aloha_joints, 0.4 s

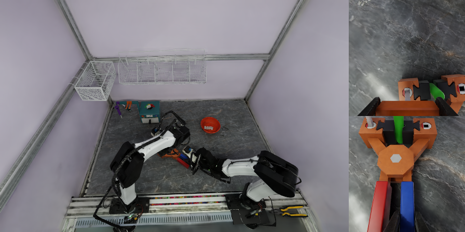R joints 51 89 27 22 -1 0, 230 -14 31, 48 60 -64, 79 -62 0, 16. L joints -46 103 79 -70 -30 -92, 277 142 103, 30 42 -86, 72 -69 -9, 66. Camera -106 77 873, 63 -2 -78, -3 -100 0
[-0.801, 1.801, 1.372, -1.228, -0.530, -1.614, 0.68, 0.899, 1.552, 0.473, 0.381, -0.009, 0.001, 0.17]

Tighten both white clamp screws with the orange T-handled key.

[-0.800, 1.608, 1.153, -0.965, -0.525, -1.160, 0.52, 0.828, 1.573, 0.492, 0.377, -0.118, -0.088, 0.00]
